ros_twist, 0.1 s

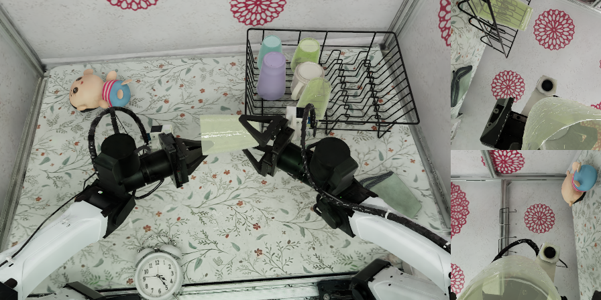R 301 -56 254, 62 78 -2, -2 -1 -100, 93. L 291 26 229, 39 -91 -15, 37 1 93, 6. Camera -40 -3 835, 47 -1 -88, -7 -100 -2

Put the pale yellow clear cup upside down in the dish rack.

right_twist: {linear: {x: 0.000, y: 0.000, z: 0.000}, angular: {x: 0.00, y: 0.00, z: 0.00}}
right_gripper: {position: 0.093}
left_twist: {linear: {x: -0.013, y: -0.004, z: 0.001}, angular: {x: -0.02, y: 0.03, z: -0.03}}
left_gripper: {position: 0.000}
